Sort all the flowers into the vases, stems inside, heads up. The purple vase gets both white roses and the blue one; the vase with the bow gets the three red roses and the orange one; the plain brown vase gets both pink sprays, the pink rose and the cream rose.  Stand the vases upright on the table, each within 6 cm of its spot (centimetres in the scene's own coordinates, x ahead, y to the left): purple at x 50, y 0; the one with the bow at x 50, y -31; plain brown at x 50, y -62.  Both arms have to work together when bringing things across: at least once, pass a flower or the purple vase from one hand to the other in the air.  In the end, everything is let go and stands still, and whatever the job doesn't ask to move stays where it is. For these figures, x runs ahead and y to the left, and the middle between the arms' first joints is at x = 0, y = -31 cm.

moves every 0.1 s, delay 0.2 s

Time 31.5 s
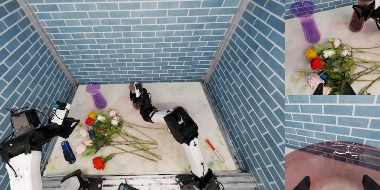C551 R486669406461505592592497539070 L417638329531562572593495464029

R501469499509500506490 L509508488502511502500
R501475499508500506490 L509508490501509501500
R500481499506500505490 L508507493500507499500
R500488500505500503490 L506507496499505498500
R500493500503500502490 L505508497498504498500
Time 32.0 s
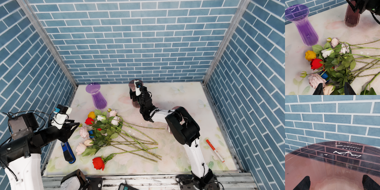C551 R487663406461500592592498539070 L419638326534561572590502456029

R500496500 L505507497498504497500
L505507498498503497500
L504506498498503497500
R500502501 L503504499
R500503501 L502502499
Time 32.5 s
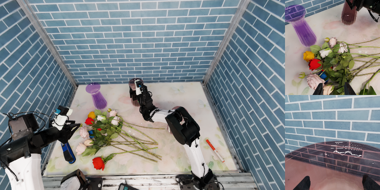C551 R487659406461495592592499539070 L420639325537561571588502452029

R499502500
R499502500
R500502501
R500502501
R500502500
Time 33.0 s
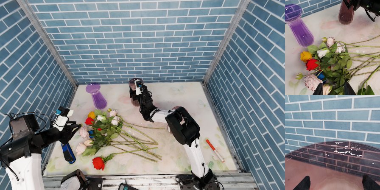C551 R487659406461495592592499539070 L421639324539560570587501451029

R499502500
R504498504
R508494508
R519483517
R530472526
R540460532
R544451532501499500490
R540452526501497500490
R533460519501495500490
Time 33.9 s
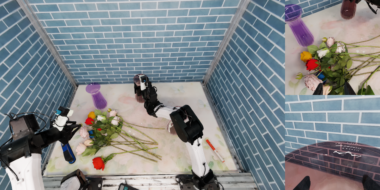C551 R497655414463496593593499537070 L421639324539560570587501451029

R524472513499494499490
R525483511497493499490
R526488509496492498490
R527487507497492499490
R534485504499493500490
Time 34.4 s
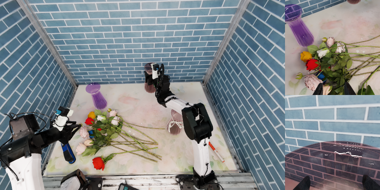C551 R513642424462493592592498538070 L421639324539560570587501451029

R539481502500493500490
R537480499501493500490
R537485494501492500490
R535492490500491500490
R532501488498491500490
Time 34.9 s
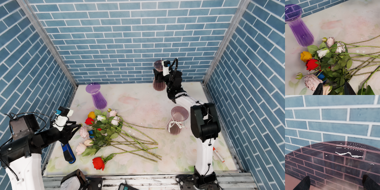C551 R529639427457495590590498543070 L421639324539560570587501451029

R532510485497492500490
R532515483498492500490
R529515482498493500490
R528516479499493501490
R527516476500494501490
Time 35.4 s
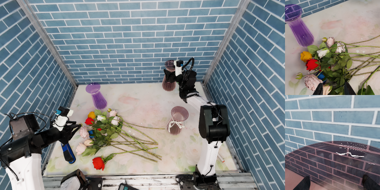C551 R544639425451495587587498549070 L421639324539560570587501451029

R525515475501494501490
R522519473501495501490
R520522472501496500490
R516524472500497500490
R514528472
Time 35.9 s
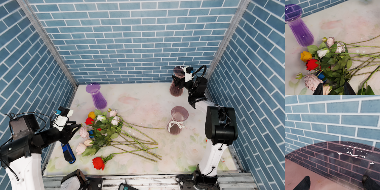C551 R559646416448496585585498552070 L421639324539560570587501451029

R513531471
R511530473
R509531477
R507528482
R505527486
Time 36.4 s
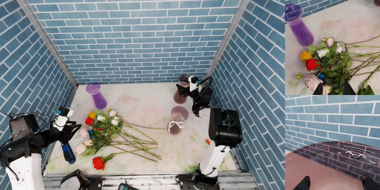C551 R565656406446495584584497553070 L421639324539560570587501451029

R503527490497500502490
R502532494495500502490
R502537497493500502490
R502541499492500502490
R503546500491501503490
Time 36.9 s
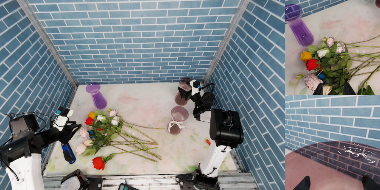C551 R567656402445490583584493554070 L421639324539560570587501451029

R503550501489501503490
R503552501488501503490
R503550501488501503490
R503546500489501503490
R503543500489501503490
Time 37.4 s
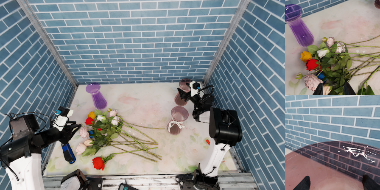C551 R566659402445489583583492554070 L421639324539560570587501451029

R503541500489501503490
R503540500489501503490
R503541500489501503490
R503541500488501503490
R503538500489501503490
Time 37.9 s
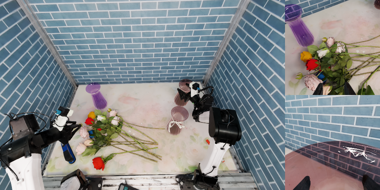C551 R566660402445488583583491554070 L421639324539560570587501451029

R502527500491501502490
R501513501495501502490
R501505501
R501505501
R501505501
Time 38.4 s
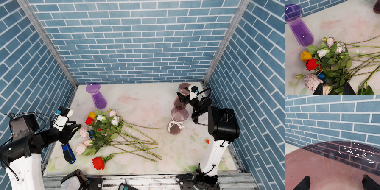C551 R567669401446494584584497554070 L421639324539560570587501451029

R500505501
R500505500
R500504500
R500505500
R499504500
R499504500
R499504500
R500504500
R500504500
R500504500498500500524 L506501502501501500500
R499504500498500500524 L513502504501502499500
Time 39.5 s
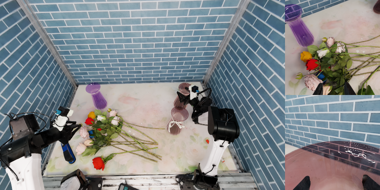C551 R567669401446494584584498554070 L421639324539560570587501451029

R499504500498500500522 L526504509503504497500
R500504500 L535503512504506496500
R501504500 L534501513506505496500
R500504500 L532498516507503495512
R500503500 L533498519507502494512
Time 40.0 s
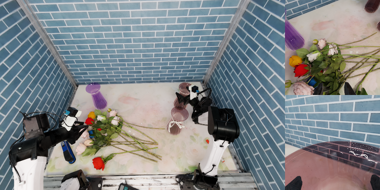C551 R568669401446494584584498554092 L430644325546560565582498443029

R500502500 L536497520508502494507
R503501495 L538496520509502494516
R505500491 L538494521510501494516
R506499487499499499500 L537492521510501493508
R512495477499499498500 L538492521510500492514
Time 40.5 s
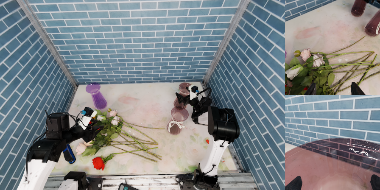C551 R568670401446495584584499554092 L445648329556556561576495436047

R515490469499498497500 L540492521511500492514
R516491463499497497500 L541492520511501492508
R513489463498496497500 L541489520511500491515
R510490464495496497500 L542488520512500491515
R507489465494495497500 L542488517512501490508
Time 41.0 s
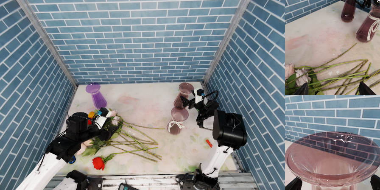C551 R575668392449499586586499551092 L463653333564550559570494429073

R503482469492495496479 L543488516512501490509
R499479473489496496479 L544487516512501489509
R495479476486496497488 L545486514512501489505
R491481476484496497470 L545486513512501489500
R490484476482496497470 L545484512512501488500
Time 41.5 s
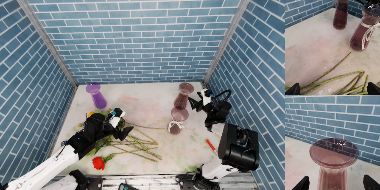C551 R580657381450505586586495551072 L480657336570543557565495425092

R489488474482497497484 L544484512512501488500
R485493469481497497483 L545484510512501488500
R481498466481497496484 L546483509512501487500
R479500465481497496491 L547481509512501486500
R477501462482497495500 L548478510513501485500
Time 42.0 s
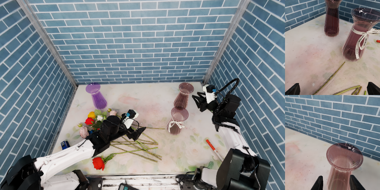C551 R577646372449519584585495553035 L495662339574537556561496421092

R475502459483497495500 L549473510514501484500
R475503457484497495500 L550468510514502484500
R477502456484496495500 L550468509514502483500
R479501456484496495500 L550470508513502483500
R481501456485496496500 L549474506512502484500
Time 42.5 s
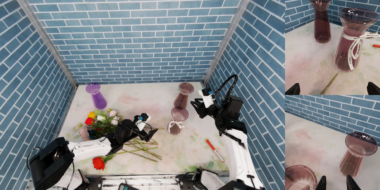C551 R570643358451537579584497554027 L512668340579530554557497418092

R485504468488497498500 L534473504510501486500
R487505471489497498500 L530472504510501486500
R489504474490496499500 L528472503510500487500
R489501474491496498500 L531475503509501487500
R489498476493496499500 L529479501508501489500
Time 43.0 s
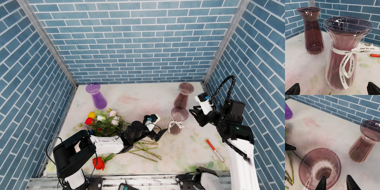C551 R564642343452551571582498557027 L527669341583519553554499416092

R490498479494496499500 L523478501508501490500
R491499483495497500500 L520477502507500490500
R492499487495497500500 L518477501507500490500
R492498488496497500500 L517479500507500491500
R493497490497497500500 L516480500506500492500
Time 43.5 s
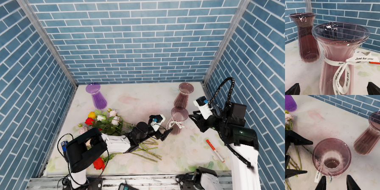C551 R562641335452557567581499559027 L535670342585512552552499415092

R494497489497498501500 L516481500506500492500
R494497490497498501500 L515480500506500492500
R494496493498498501500 L512480500506500493500
R495497496499497501500 L509480500505500493500
R495497498499497502500 L508480500505500494500
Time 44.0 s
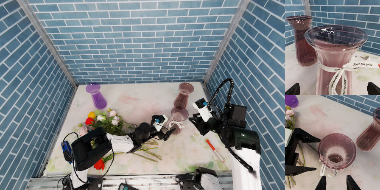C551 R561641332453560565581499559027 L539670342585509551552499414092

R496497499499498502500 L508480500505500494500
R496497500499498502500 L508480500505500494500
R496496500499498502500 L506483500505500495500
R496496500 L503490499503500497500
R496498500 L501497500
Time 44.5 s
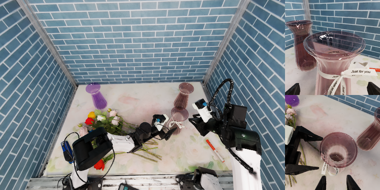C551 R561641331453561564580499560027 L540667342586505551551500414092

R496500500
R497501500
R497500500
hold
hold
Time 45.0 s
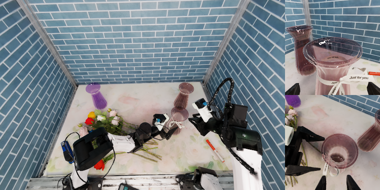C551 R560640331452560564580499561027 L541665342586502551551501414092

hold
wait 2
L505501503501500498500
L510501507502500496500
L520502513503500495500
L526502516503500494500
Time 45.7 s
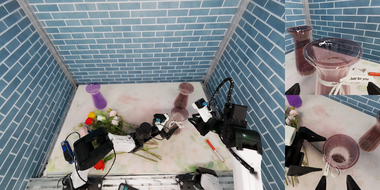C551 R559640331451560563579500561027 L542665343586501551551501414092

L529500518503500495500
L529499518502500497500
L523499515
L518502512
L512508508
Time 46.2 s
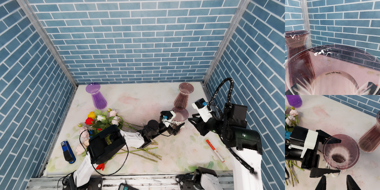C551 R559640331451560563579500561027 L553666350586494551551501414092

L508512506498500503500
L504512504498500503500
L503510502498500503500
L501508502498500503500
L501506502
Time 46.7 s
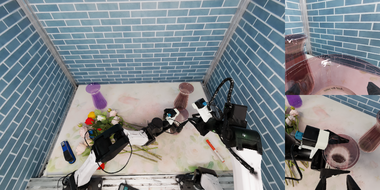C551 R559640331451560563579500561027 L557666352586492551551501414092

L500507501
L500507501
L500506501
L500504501
L500503501499500501460
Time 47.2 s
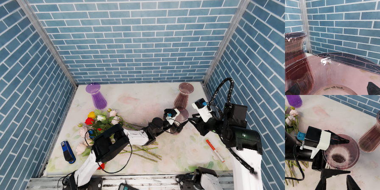C551 R559640331451560563579500561027 L558667353586494551551501414092

L500502501500500500460
L499500501500500500460
L500500500500500500460
L500500500500500499460
L500500500500500499460
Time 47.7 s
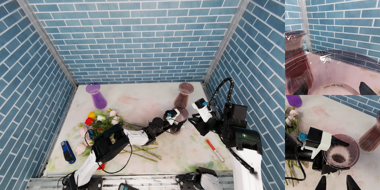C551 R559640331451560563579500561027 L558668353586495551551501414070

L500496500
L500491500
L500480500
L500470500
L499466500
L498462499
L497462499
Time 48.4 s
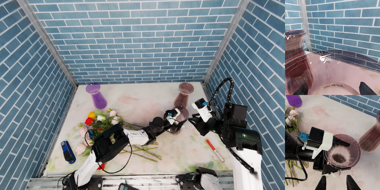C551 R559640331451560563579500561027 L558667353586497551551501414070

L497462498502500497490
L496462498502500496490
L496462498502500495490
L496462498503500495490
L496462497503500495490
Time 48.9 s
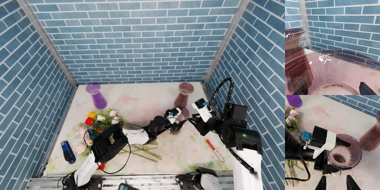C551 R559640331451560563579500561027 L559667353586500551551501414070

L496463497503500494490
L497463498504500493490
L497464499505500491490
L498464499505500490490
L498465498505500490490
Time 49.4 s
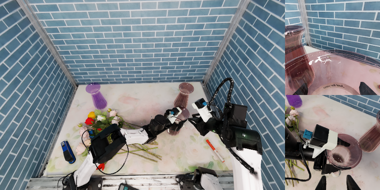C551 R559640331451560563579500561027 L558667353586505551551501414070

L498467498505500491490
L498473499505500492490
L499481500504500493490
L500489500503500495490
L500496500502500497490
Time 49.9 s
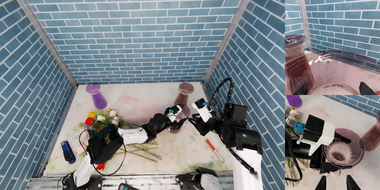C551 R559640331451560563579500561027 L558661353586501551551501414070

hold
L500502501
L501504500
L501506500
L501507500
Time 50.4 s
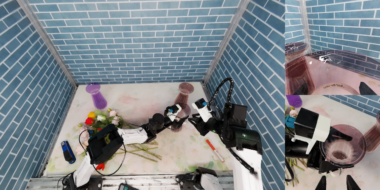C551 R559640331451560563579500561027 L558657353586495551551501414070

L501506501
L501506501
L501506501
L501506501
L497506507499499501490
L493506512499498501490
L485506523499495501490
L477506533499493501490
L475506536499493501490
L472504537499492501490
L472502535500492500490
L474501531500493500490
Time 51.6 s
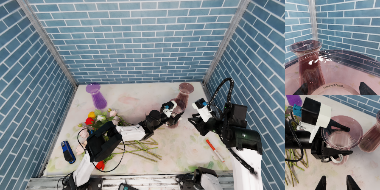C551 R559640331451560563579500561027 L553658360583495556556501417070

L473500530500493500490
L470497532500492500490
L470497531500492499490
L468495531501492499490
L466494531501492499490
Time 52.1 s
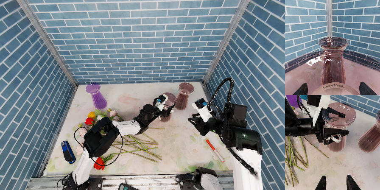C551 R559640331451560563579500561027 L540660375576497565565501424070

L467493528501492499490
L465492528501492499490
L465490527502492499490
L466488525502492498490
L464486525502492498490
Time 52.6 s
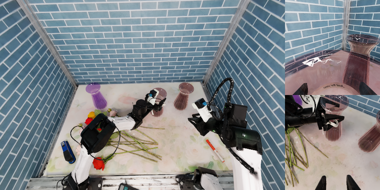C551 R559640331451560563579500561027 L527662387568499573573501432070

L462485525502492498490
L463485523502492498490
L461484523503492498490
L462484521503492498490
L466483518504493498490
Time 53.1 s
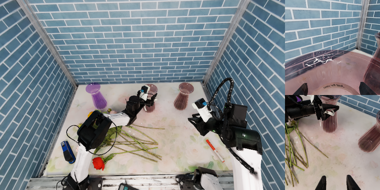C551 R559640331451560563579500561027 L513664397560500580580501440070

L471488515503494498490
L477491511504495498490
L483494508503496498490
L489500504503498498490
L494505502
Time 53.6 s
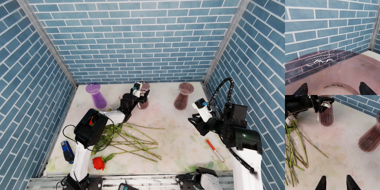C551 R559640331451560563579500561027 L501664404552498585585501448070

L496509501
L497514502
L498518503
L498523503
L498526503497499502490
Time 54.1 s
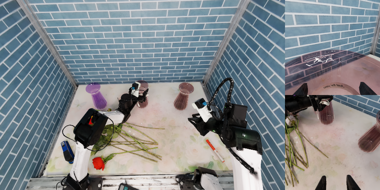C551 R559640331451560563579500561027 L499662404552494585586501448070

L498525503497499502490
L498521503498499501490
L498517503
L498515502
L497514502
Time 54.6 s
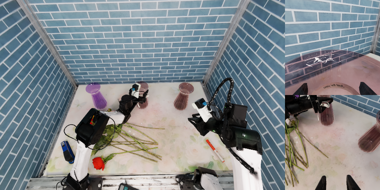C551 R559640331451560563579500561027 L499665404552494585586501448070

L497514502
L498515502497499502490
L498512502497499502490
L498507502
L498504502
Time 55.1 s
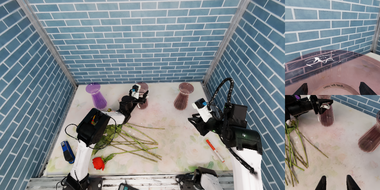C551 R559640331451560563579500561027 L499667404551494586586501449070

L499504501
L500503501
L501504500
L501504500
L501504500
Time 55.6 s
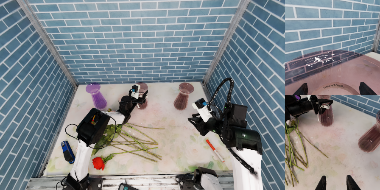C551 R559640331451560563579500561027 L498667405551495586586501449070

L501504500
L501503500
L501503500
L501503500
L501503500
L501503500499500501523
L501503500499500501523
L501503500499500501520
L501507500
L501509500497500502500
L500509500497500502500
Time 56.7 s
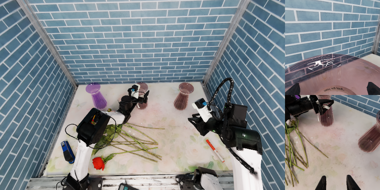C551 R559640331451560563579500561027 L498666405551493586586501449092

L500509500497500502500
L500509500497500502500
L500507500
L500505500
L496503493
L492501486
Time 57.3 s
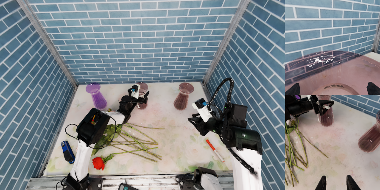C551 R559640331451560563579500561027 L498667405551495586586501449092

L484500473498500501500
L479494465498500501500
L477487463499500500500
L477485463498499499500
L476489463496497498500
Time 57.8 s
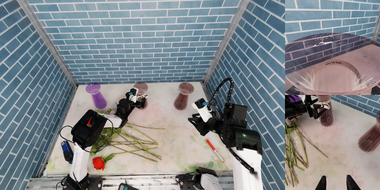C551 R559640331451560563579500561027 L495671399551502586586501449092

L483496473496497498500
L487503485490493496500
L491510493485491495500
L492517493479488494500
L492517493476486493500
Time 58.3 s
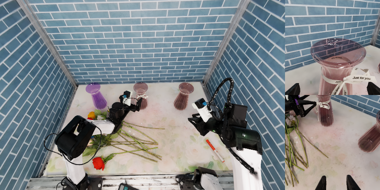C551 R559640331451560563579500561027 L486664387547504588589498454092

L491518494475484492486
L491517496475482492486
L490516496475481492482
L489517494475481492489
L488517492476480492484
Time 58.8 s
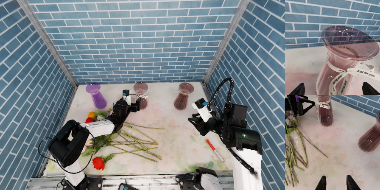C551 R559640331451560563579500561027 L484667385533524591594482471076

L487518490476480492489
L488519489476480492484
L488518488476479493489
L487518487476479493483
L487520485476478494489
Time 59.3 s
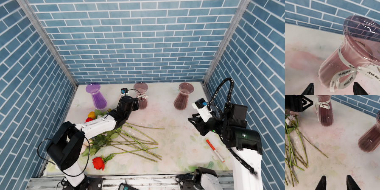C551 R559640331451560563579500561027 L482670383517545588595468498051

L486526482476478495483
L486531480475478496489
L487537478474477497494
L486540477473477498500
L486540475473476499500
